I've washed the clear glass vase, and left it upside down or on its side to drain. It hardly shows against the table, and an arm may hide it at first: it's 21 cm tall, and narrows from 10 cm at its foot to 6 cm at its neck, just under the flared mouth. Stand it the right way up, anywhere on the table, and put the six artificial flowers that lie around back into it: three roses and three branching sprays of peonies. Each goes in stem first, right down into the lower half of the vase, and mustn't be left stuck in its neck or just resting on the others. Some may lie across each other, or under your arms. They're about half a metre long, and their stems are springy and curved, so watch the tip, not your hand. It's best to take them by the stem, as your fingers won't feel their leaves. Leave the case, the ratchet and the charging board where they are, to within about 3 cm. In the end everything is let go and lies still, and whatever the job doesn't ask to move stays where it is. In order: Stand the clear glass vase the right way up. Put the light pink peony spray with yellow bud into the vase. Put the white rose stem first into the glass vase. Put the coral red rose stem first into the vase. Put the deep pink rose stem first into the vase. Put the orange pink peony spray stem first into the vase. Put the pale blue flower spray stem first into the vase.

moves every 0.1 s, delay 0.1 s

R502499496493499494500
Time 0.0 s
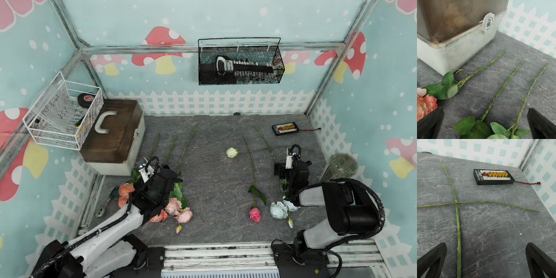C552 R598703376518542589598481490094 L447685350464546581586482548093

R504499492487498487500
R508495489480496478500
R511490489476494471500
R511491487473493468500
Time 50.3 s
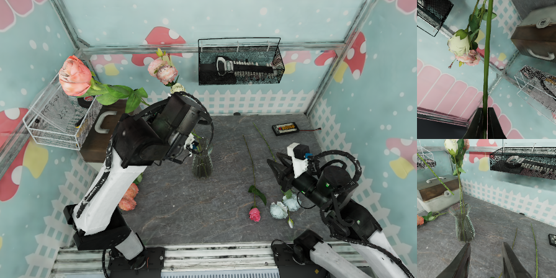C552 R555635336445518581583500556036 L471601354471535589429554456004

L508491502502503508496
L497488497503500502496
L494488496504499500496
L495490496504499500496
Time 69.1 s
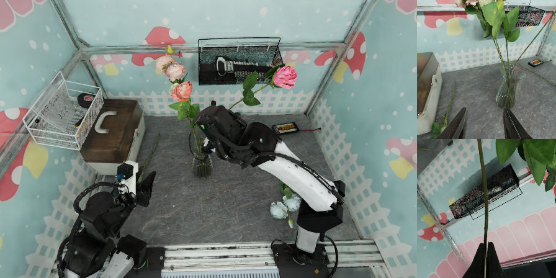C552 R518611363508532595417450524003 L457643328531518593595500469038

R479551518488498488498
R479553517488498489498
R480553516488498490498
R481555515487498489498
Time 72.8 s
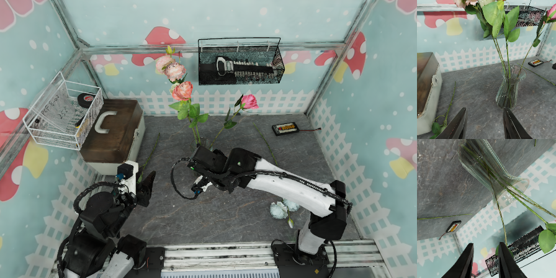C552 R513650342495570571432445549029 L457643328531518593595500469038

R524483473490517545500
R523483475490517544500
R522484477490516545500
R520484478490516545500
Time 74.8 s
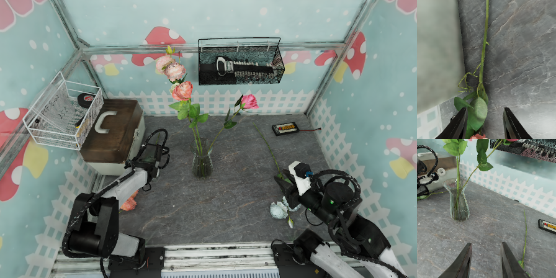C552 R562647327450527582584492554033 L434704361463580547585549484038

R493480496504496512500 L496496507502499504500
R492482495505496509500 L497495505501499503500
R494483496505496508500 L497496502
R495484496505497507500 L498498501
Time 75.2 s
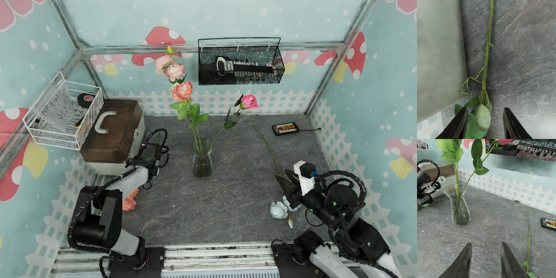C552 R562646327448524582584498554033 L432704364460579547584551485038

R497486497504498506500 L498500499
R498490498503499504500 L498502497
R499495499 L499503497
R500498499 L499503497
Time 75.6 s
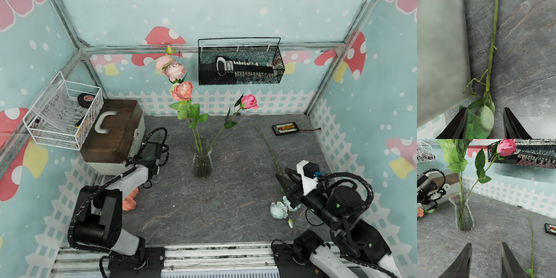C552 R562643327446518582584500555033 L432703364459578547584553486038

L500502498
hold
hold
hold
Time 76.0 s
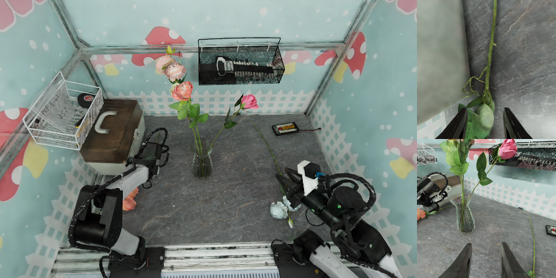C552 R561642326445517582583501555033 L432704364458579546583553485038

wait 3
L496510509502502499495
L492521518504504499495
L490529522504505499500
L490533519503505498500
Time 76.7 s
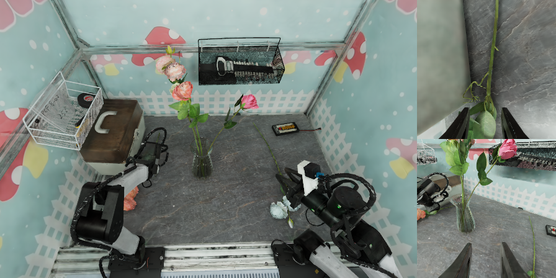C552 R561642326445517582583501555033 L430707367458578547583554485034

L493528515502505498500
L494524512502503498500
L495517509502502498476
L495514505501502498476
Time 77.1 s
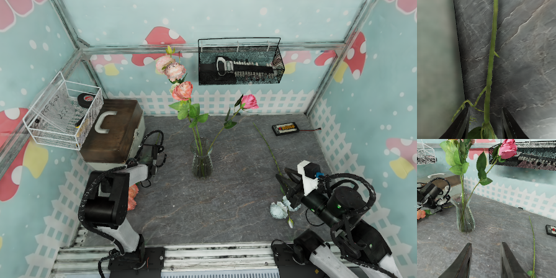C552 R561642326445517582583501555033 L426715371459578548582554483028

L497509502501502498477
L499507500501502498489
L501506499501501498495
L502507498501501498495
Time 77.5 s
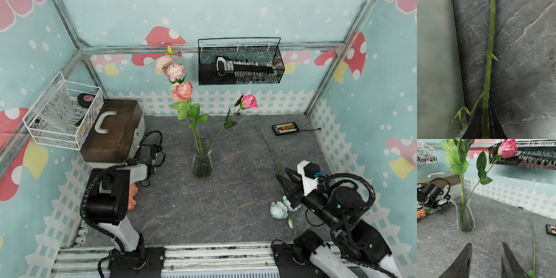C552 R561642326445517582583501555033 L425716372459577548582554482005

L502495493498501498495
L503483487496500498495
L503459479494503502495
L504435476493505507495
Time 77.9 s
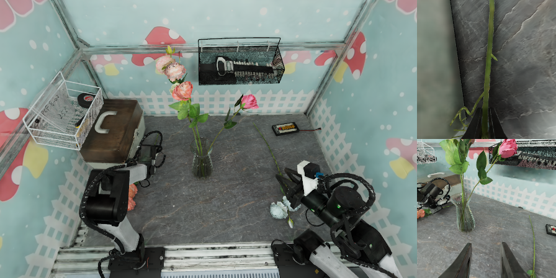C552 R561642326445517582583501555033 L425715370460579546582554480005

L506418473494510514495
L508414469493515520495
L506420459490519525495
L503425454488520528495
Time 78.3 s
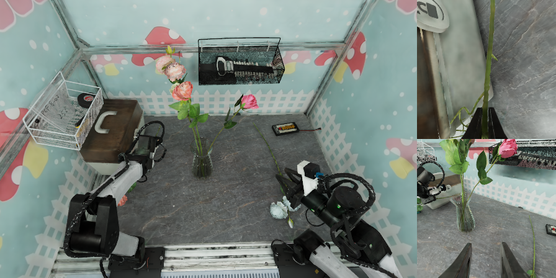C552 R561642326445517582583501555033 L428690366457574551573562472005

L500425453487522531495
L498423454488522532495
L496423455489523532495
L495424456490522533495
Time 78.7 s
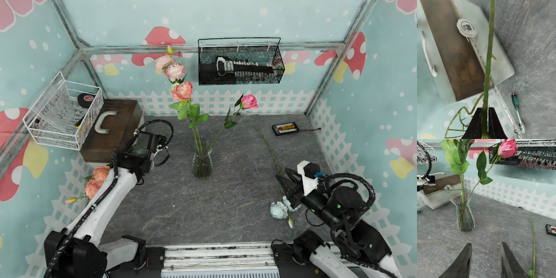C552 R561642326445517582583501555033 L432665355451566558546575453005

L495426458491522533495
L496428459491522533495
L497431463492522533495
L499433466493522533495
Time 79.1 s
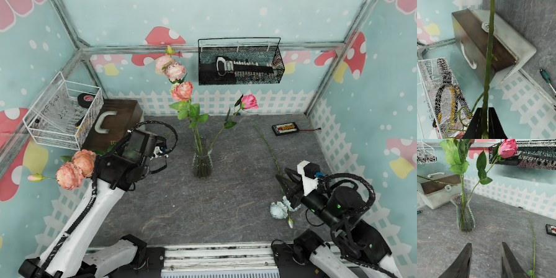C552 R561642326445517582583501555033 L434640345451554568510581443005

L505437472495523532495
L509440476496523531495
L519446485497524531495
L527450491498524530495
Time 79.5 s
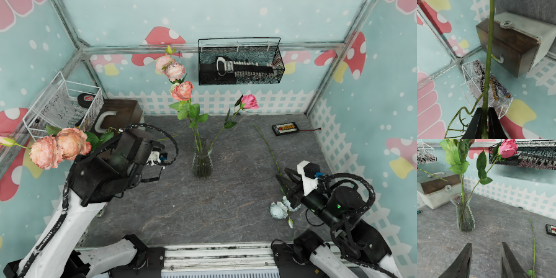C552 R561642326445517582583501555033 L440618338459543581473579445005

L538455498499523531495
L547459504499522531495
L555465512499518534495
L558468518500514535495
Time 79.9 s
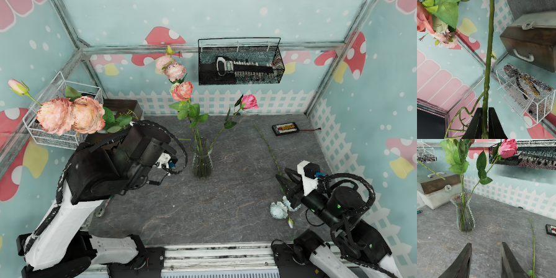C552 R561642326445517582583501555033 L456603339473534590439567457005

L553483522500508532495
L543493522500504526495
L521496513501501516495
L507493505502500508495
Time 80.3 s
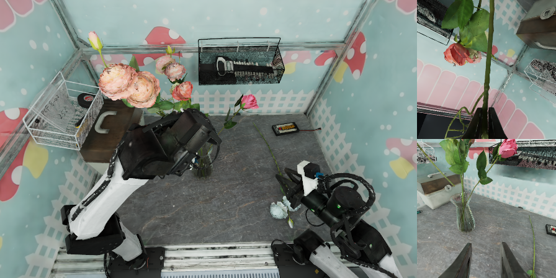C552 R561642326445517582583501555033 L476601348474529592418543463005

L496490498503499502495
L493489496504499500495
L494492497503499500495
L496494497
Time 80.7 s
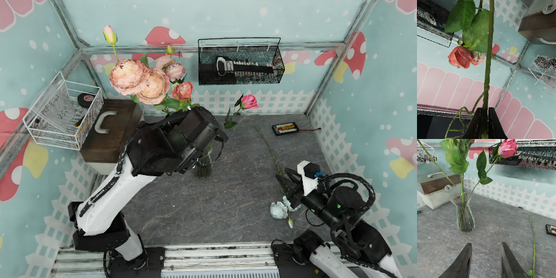C552 R561642326445517582583501555033 L478600349473528592415539464005

L496495497
L496495497
L496496498
L497497498
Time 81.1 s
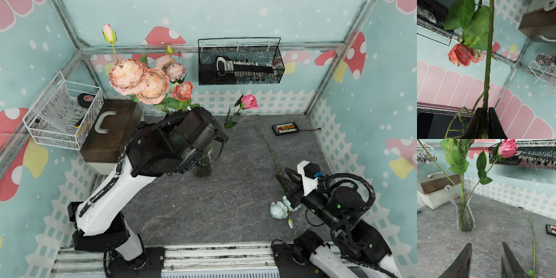C552 R561642326445517582583501555033 L477599349473526593415539464005

L498499499
hold
hold
hold
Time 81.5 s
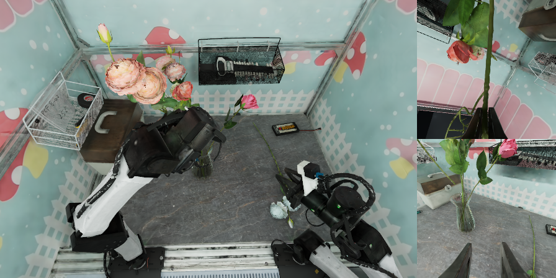C552 R561642326445517582583501555033 L476598348473526593416540464005

L501501501
L501501501
L501501501
hold
L501501501
hold
L509511507498499502495
L518522513496499504495
L524534517494499507495
L529543521492498509495
L527545521492498508495
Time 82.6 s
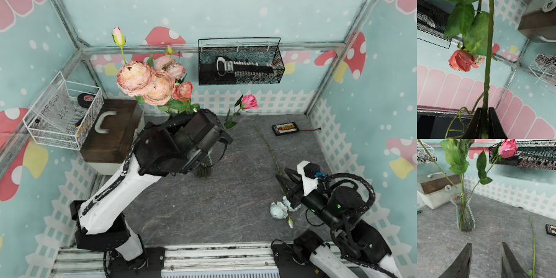C552 R561642326445517582583501555033 L480603350471527592414534463005

L523543520492498506495
L520545520492498505495
L520545520493497503495
L521550522493497502495
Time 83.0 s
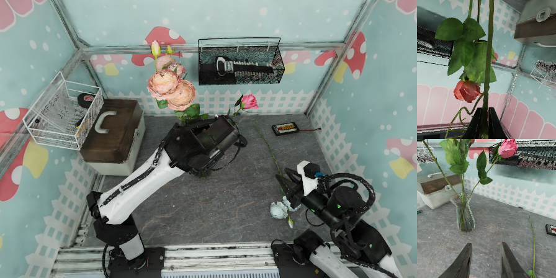C552 R561642326445517582583501555033 L486616356466531589412523458005

L522554523493496500495
L519558524492496499495
L517560523491495498495
L514564520490495497495
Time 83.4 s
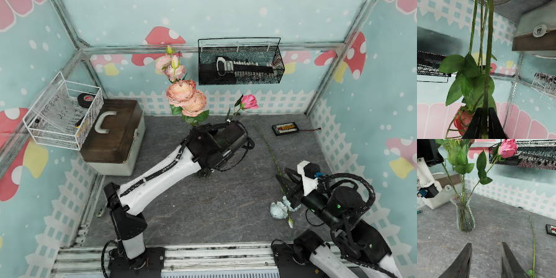C552 R561642326445517582583501555033 L492631363462536585413518454005

L512566518489496496495
L508563513488497498495
L505557510488497499495
L504538506492498499495
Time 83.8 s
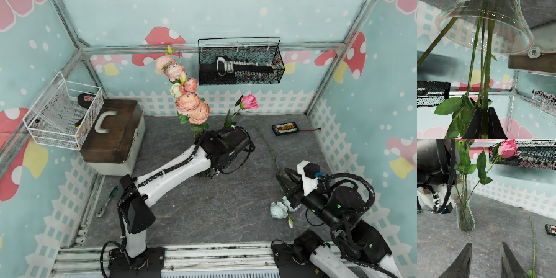C552 R561642326445517582583501555033 L495649368460545580415514449005

L502525503494498499495
L500515501496499500495
L499511501497499500495
L498511501497499501495
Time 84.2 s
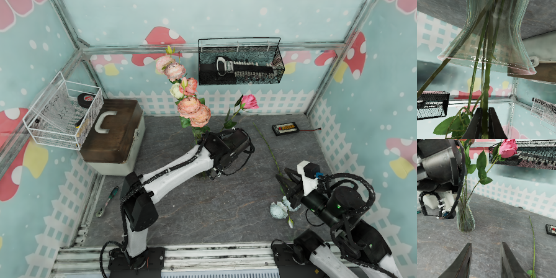C552 R561642326445517582583501555033 L496654369460548578416514448005

L498511500497499501495
L498510500497499501495
L499508500497499501495
L499505500
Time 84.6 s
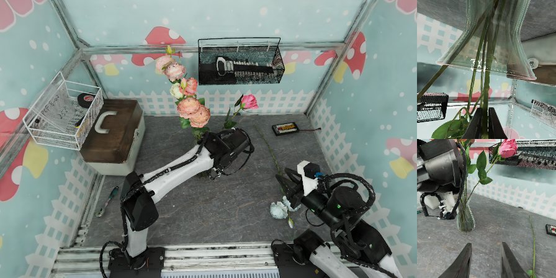C552 R561642326445517582583501555033 L496656369460550577416514447005

L499502499
L499498499
L499496499
L500496500
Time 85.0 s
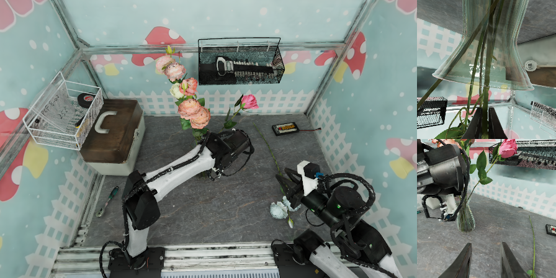C552 R561642326445517582583501555033 L495658369459551576416512446005

L500496500
L500496500
L500496500
L501497500
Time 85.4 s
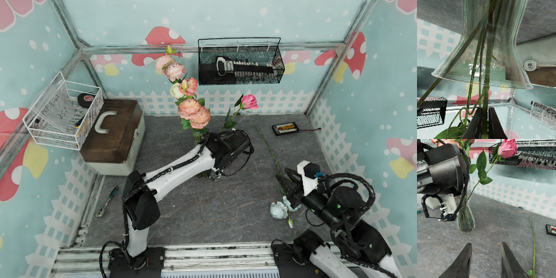C552 R561642326445517582583501555033 L495658369459551576416512446005

L500497500
hold
hold
hold
L500499500501500500531
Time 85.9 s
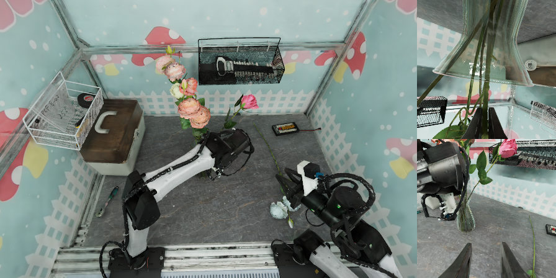C552 R561642326445517582583501555033 L495657369459551576416512446005

L500499500501500500531
L504496486501499501522
L508493472
L516493460500497492500
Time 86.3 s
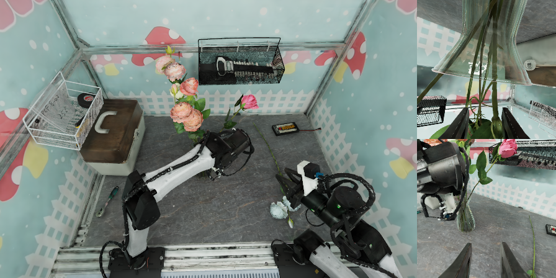C552 R561642326445517582583501555033 L496656367459551576417513446035

L522499453499496483500
L512507458497493474500
L502514463494491469500
L493512466494489464500
